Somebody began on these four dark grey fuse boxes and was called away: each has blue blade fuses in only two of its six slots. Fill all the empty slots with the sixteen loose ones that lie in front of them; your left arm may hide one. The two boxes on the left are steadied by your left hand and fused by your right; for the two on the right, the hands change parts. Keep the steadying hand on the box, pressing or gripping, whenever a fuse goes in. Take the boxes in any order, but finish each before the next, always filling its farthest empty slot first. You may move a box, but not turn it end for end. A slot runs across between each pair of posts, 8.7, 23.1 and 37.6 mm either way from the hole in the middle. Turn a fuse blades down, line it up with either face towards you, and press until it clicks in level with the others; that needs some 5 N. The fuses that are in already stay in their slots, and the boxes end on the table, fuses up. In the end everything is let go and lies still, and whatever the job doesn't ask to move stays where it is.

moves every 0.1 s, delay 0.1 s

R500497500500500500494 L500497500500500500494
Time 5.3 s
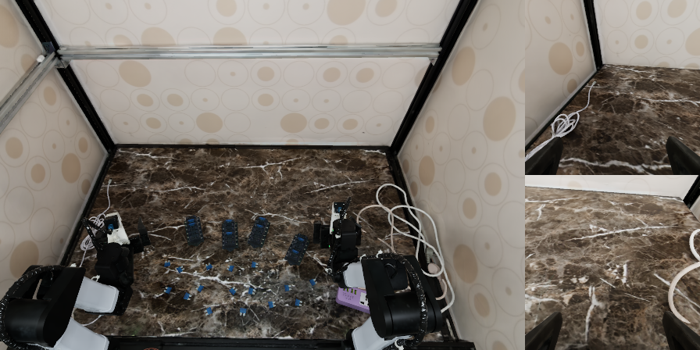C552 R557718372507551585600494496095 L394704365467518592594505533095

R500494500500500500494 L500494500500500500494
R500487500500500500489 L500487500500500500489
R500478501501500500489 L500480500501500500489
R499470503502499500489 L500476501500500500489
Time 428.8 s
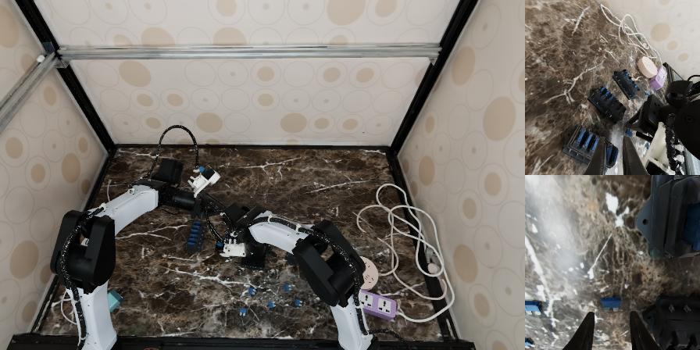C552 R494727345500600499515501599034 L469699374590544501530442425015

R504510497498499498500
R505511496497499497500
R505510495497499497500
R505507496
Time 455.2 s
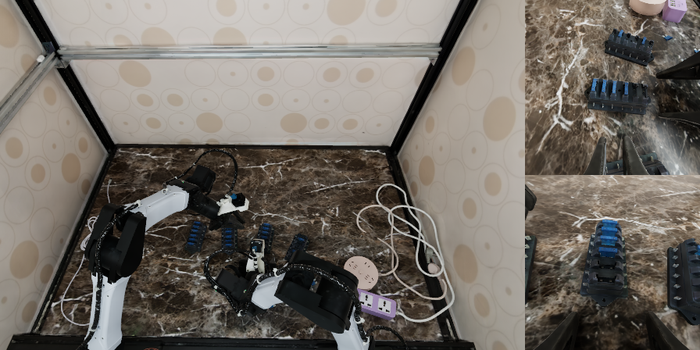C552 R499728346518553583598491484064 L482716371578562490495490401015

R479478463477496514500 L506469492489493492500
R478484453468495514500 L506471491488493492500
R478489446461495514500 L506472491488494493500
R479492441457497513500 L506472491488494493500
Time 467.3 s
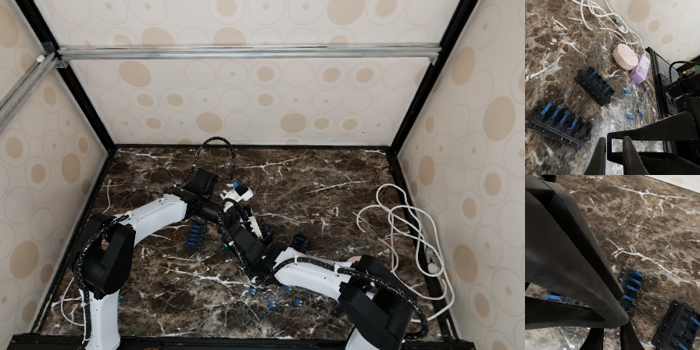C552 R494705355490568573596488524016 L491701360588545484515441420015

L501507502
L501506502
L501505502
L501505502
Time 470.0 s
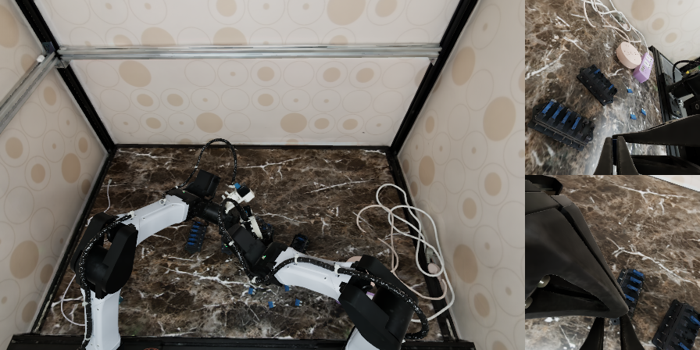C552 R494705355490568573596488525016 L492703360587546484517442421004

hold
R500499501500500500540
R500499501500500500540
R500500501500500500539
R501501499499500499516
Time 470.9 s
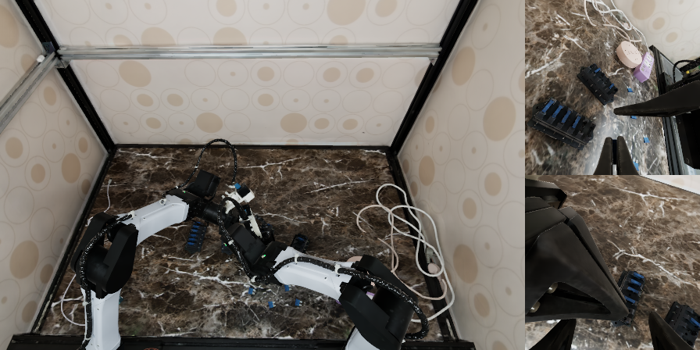C552 R493704355489568573596489525069 L491703360587547484517441421004

R502503496 L500497501
R503503493 L500496502
R507503491498501500500 L498494502502500499500
R512503488496501500500 L496493501502501500500
R528504496486502501500 L488495495506503501500
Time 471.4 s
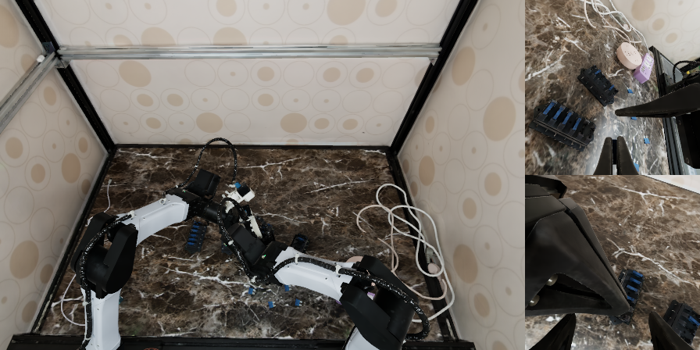C552 R494704355489568573596488525069 L492703360587547484517442420004

R542507504477503502500 L480495491511505501500
R550513516464505506500 L474498487517508502500
R546514522455505511500 L471499483522510503500
R528522523450506519500 L478503482524512504500
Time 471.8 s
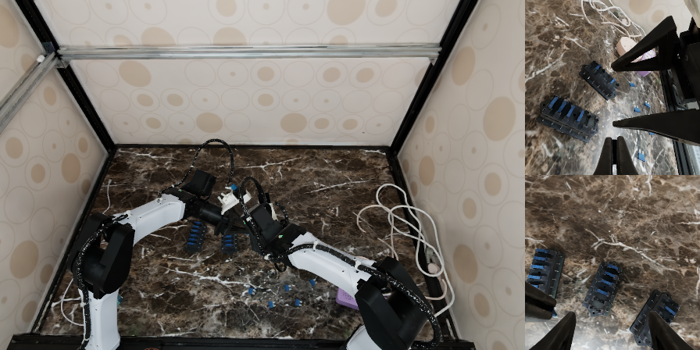C552 R507701361491580559598498518069 L487704359586549484513449415004

R513541514444505523500 L485506486527513504500
R494556501444505527500 L495511493527514505500
R481556494448507530500 L503515497527514505500
R474545487460507526500 L513517503526514505500
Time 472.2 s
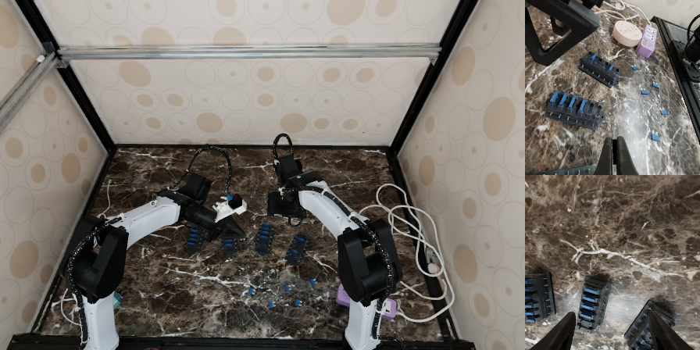C552 R514708376478595523597523500069 L484706357583554486503471404004

R473534485470506521500 L523521507525515505500
R477524482480504514500 L527522511521513505500
R482520485486502509500 L524522513517509504500
R486521487490501506500 L515516510511505503500
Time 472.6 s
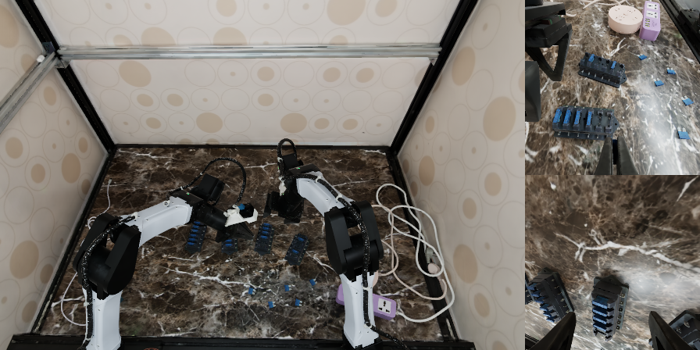C552 R509717376462592502592538487069 L491711359579560486490491401004

R487524488492500504500 L510512508508503502500
R487526488492500503500 L508509507505501502500
R488528487492500502500 L508508505504501501500
R491528486492500502500 L507507503503501501500
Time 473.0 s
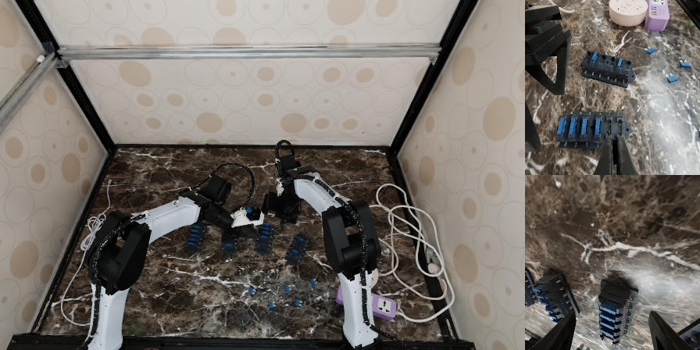C552 R506718377459591502590541486069 L494715361578562488487497401004

R493527485491500501500 L506506502
R496524485491500501500 L504504502
R496522486492500501500 L503503501
R497520486492500501500 L502502501
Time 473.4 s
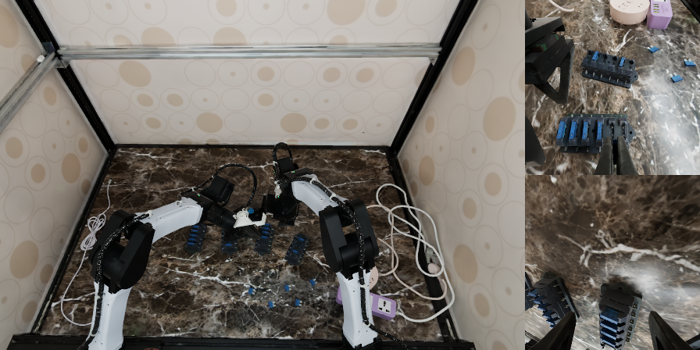C552 R505720377459591501590541486069 L495716361577562488486497401004

R497519486492500501500 L502502500
R497519485492500501500 L502502500
R497519485492500501500 L502502500
R498517486492500501500 L502502500
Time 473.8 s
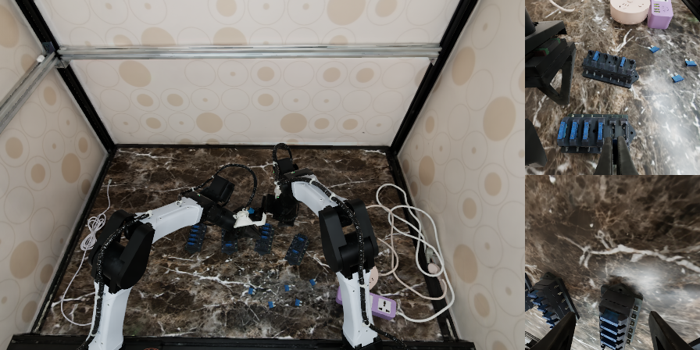C552 R505722376459591500590541485069 L495716361577562488486498401004

R498511491495500501500
R499504495
hold
R500498500
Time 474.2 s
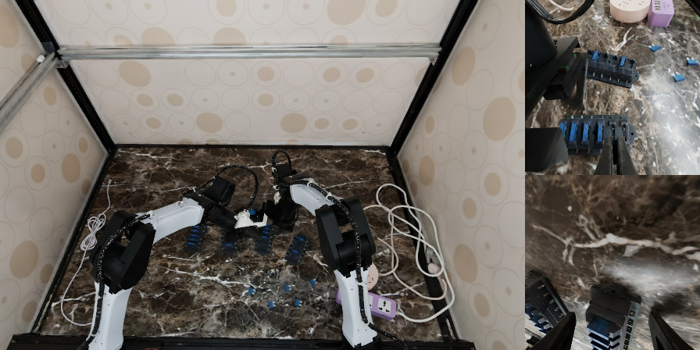C552 R505726373458591495590540482069 L495717361577563488486499401004

R500497501
R500497501
R500497501
R500497501
R500497501
R500497501
R500497501
R500497501
R499499501500500500494
R499501500500500500494
R498502500500500500489 L501500500
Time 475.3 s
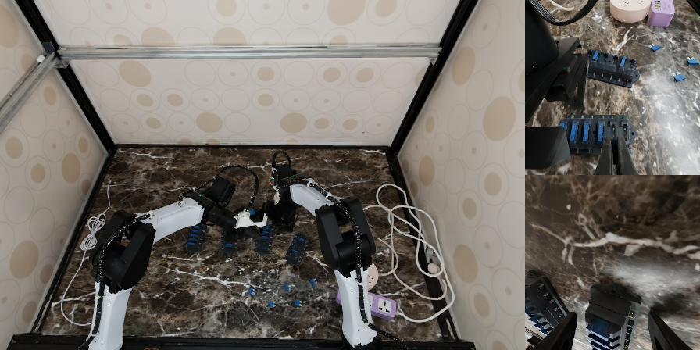C552 R504726373458591495590541482066 L495717361577563489486499401004

R497503500500500500489
R498503500500500500489 L504500500
R499503500500500500489 L506500500
R500504500500500500489 L508500500
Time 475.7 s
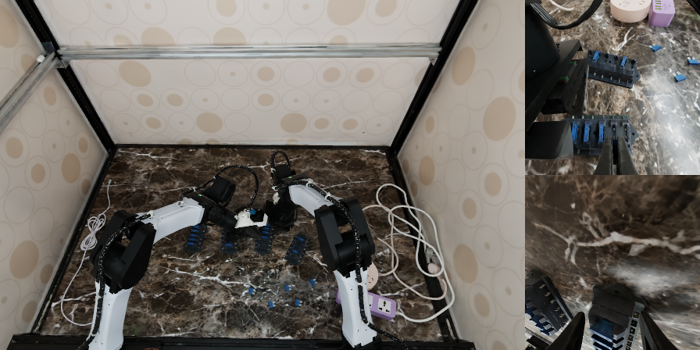C552 R504726373458590495590541483050 L496717362577563489486499401004

R500504500500501499489 L508501500
R501504500500501499489 L507501501
R501504500500500499494 L507501502
R501504500500500499494 L505501502498498501500
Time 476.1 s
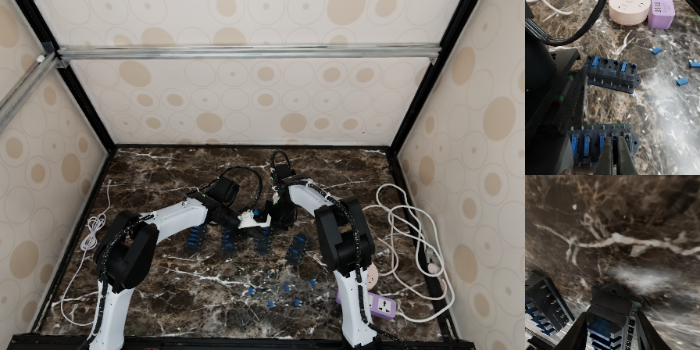C552 R503726373457590495589541483045 L498717362577563488484500401004

R501503500500500499494 L504501501498498501500
R501503500500500499504 L502501500498498501500
R501503500
R501503500
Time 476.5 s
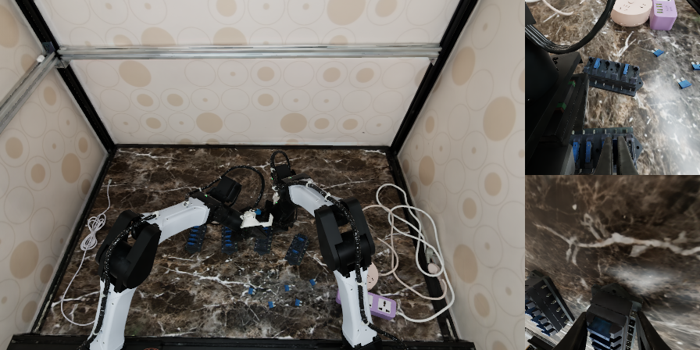C552 R503726373457590496589541483045 L500717362577563488485500401004

R501503500
R501503500
R501503499
R501503500
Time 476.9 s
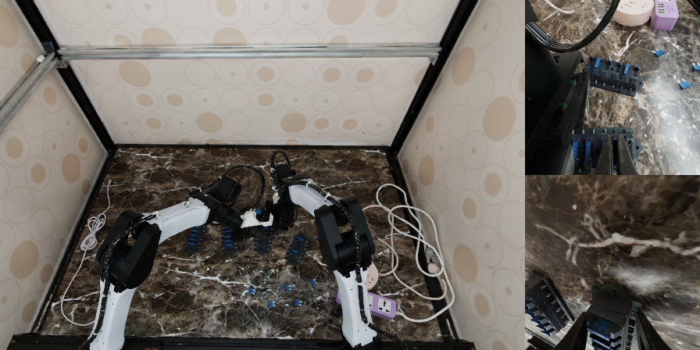C552 R503726373457590496589541483045 L500717362577563488486499401004

R501503500
R501503500
R501503500
R501503500
R501503500
R501503500
R501503500 L498506499499499501500
R501503500 L496511498498498501500
R501502499 L495516497497498502500
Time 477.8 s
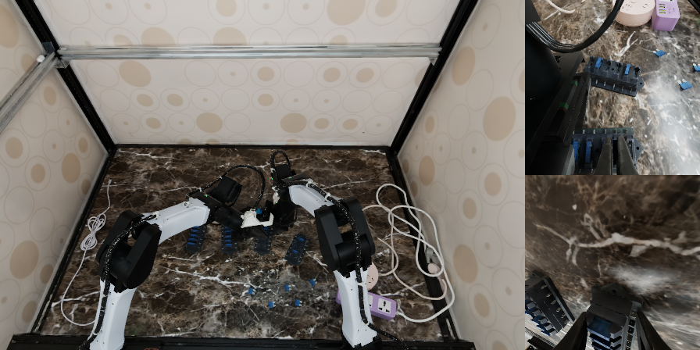C552 R503726373457590496589541482045 L500717362577563489486499401004

R500502499 L495521495495498503500
R500502499 L493525494494498505500
R500502499 L491527492494498507500
R500502499 L489528493494498508500
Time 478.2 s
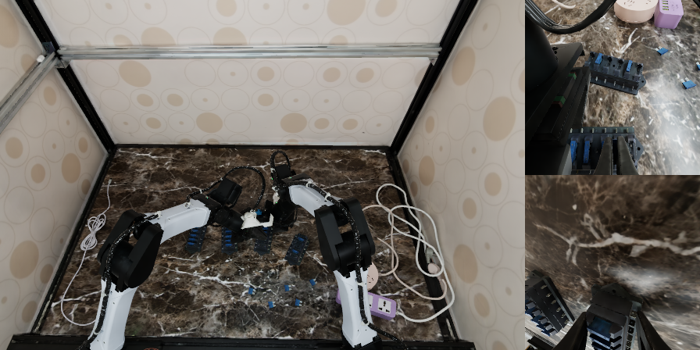C552 R503726373457590496589541483045 L500719362577563489488497401004

R500502499 L487530493494497509500
R500502499 L492520495496498505500
R500503499 L497511496498500502500
R500503499 L496512496
R500502499 L496512496
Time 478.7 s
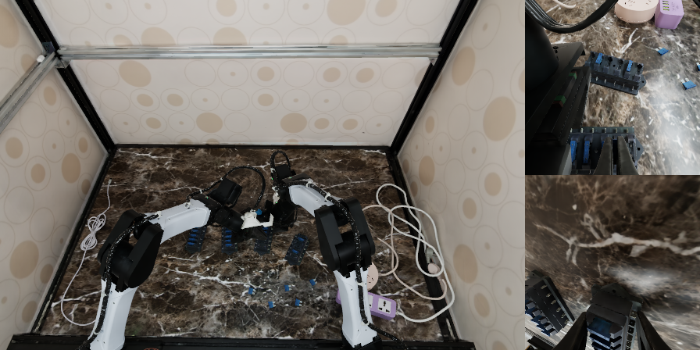C552 R503726373457590496589541483045 L500719362577563489488497401004

R500502499 L496512496
R500502499 L496512496
R500502499 L496512496498500502500
R500502499 L496512496498499502500
R500503499 L496512496498499502500
R500502499 L496511497498499503500
R500502499 L497507496498500502500
R500503499 L497506496497500502500
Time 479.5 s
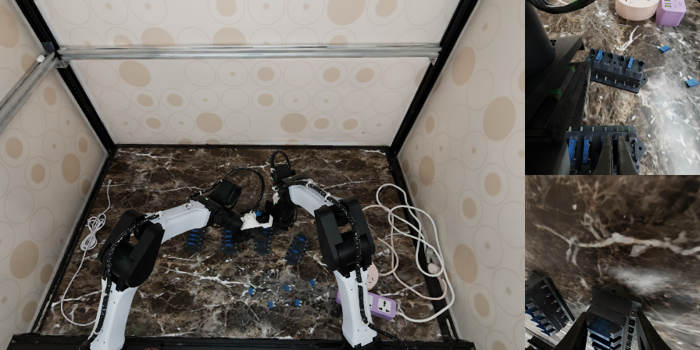C552 R503726373457590496589541483045 L499721362577563489488497401004

R500503500 L498505496498500502500
R500503499 L498505496498500502500
R500502499 L498505497
R500502500 L498504497
R500502499 L498504497
R500502499 L498504497
R500503499 L498504497
R500502500 L498504497
R500502499 L498504497
R500503499 L498504497
R500502500 L498504497
R500502499 L498504497
R500502500 L498504497
R500502499 L499502499500500505500
R500502500 L500501500501500509500
R500503499 L500500500501500512500
R500503500 L500500500502500514500
R500502500 L500498500502500510500
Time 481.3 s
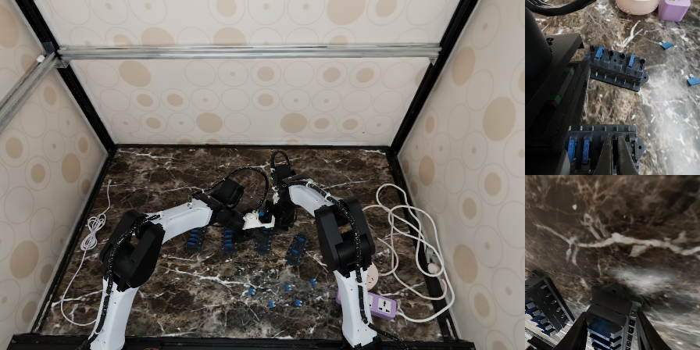C552 R503726373457590496589541483045 L500721362573568490489497401004

R500503499 L499496500502500507500
R500503499 L498491500501500500500
R500503499 L498487501500501495500
R500502499 L498486500500501493500
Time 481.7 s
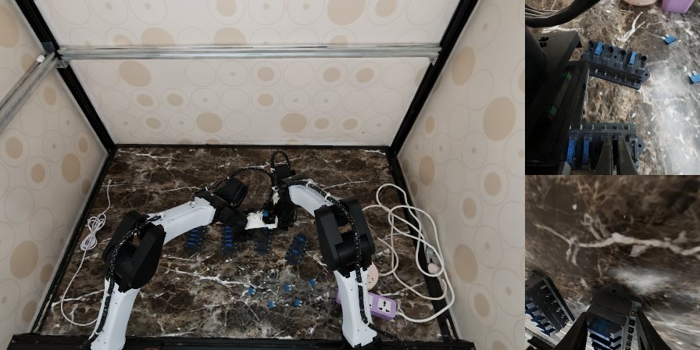C552 R503726373457590496589541483045 L500721362569572491489497401004

R500503500 L498485499500501491500
R500502500 L497484498501501490500
R500503499 L497484498501501489500
R500502500 L498484498501500492500
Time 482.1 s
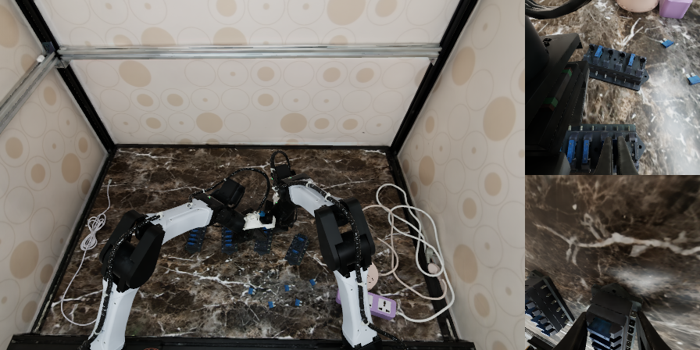C552 R503726373457590496589541483045 L500721362573567491489499401004

R500502499 L498484498500500494500
R500503499 L498484498499500496500
R500503499 L498484498499500497500
R500502500 L498484498499500497500
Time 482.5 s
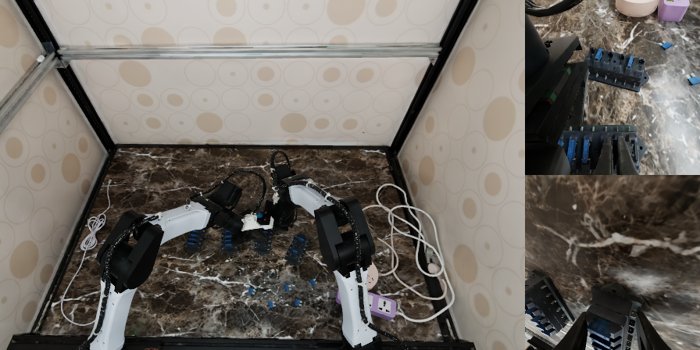C552 R503726373457590496589541483045 L499721362576565492488501401004

R500502499 L498484498499500497500
R500503499 L498484498498500497500
R501503500 L499484498498500497500
R502503501 L501485498499501497500
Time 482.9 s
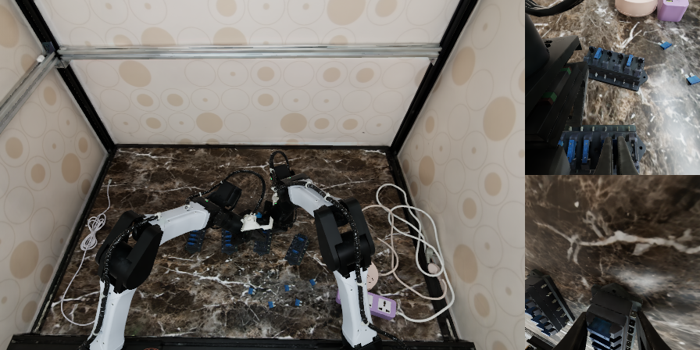C552 R503726373458590495590541483045 L499721362576565491489500401004

R503503501 L502485498500501497500
R504503502 L503485499501501496500
R504502502 L504486501502501496500
R505503503 L505486502502501496500
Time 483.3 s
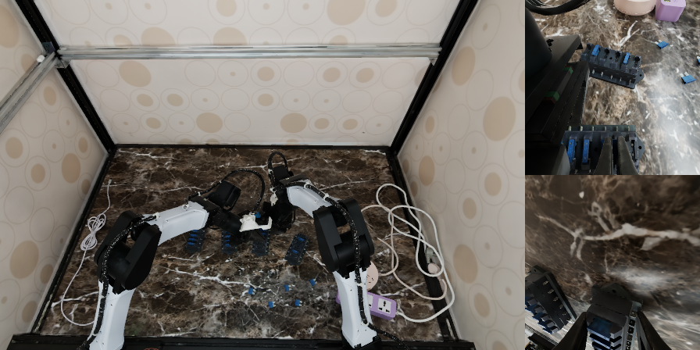C552 R502726372456590494589542483045 L498721361575565490490497401004

R506503504 L506488503503502496500
R506503504 L506490504503501496500
R506503504 L506490504503501496500
R506502504 L506490504503501496500
R506503504 L505491503503501496500
R505502504 L505491503502501497500
R505502504 L505491503502501497500
R505502504 L504491503502501497500
R505502504 L504492503502501497500
R505502504 L504492503502501497500
R505503504 L504493503502501497500
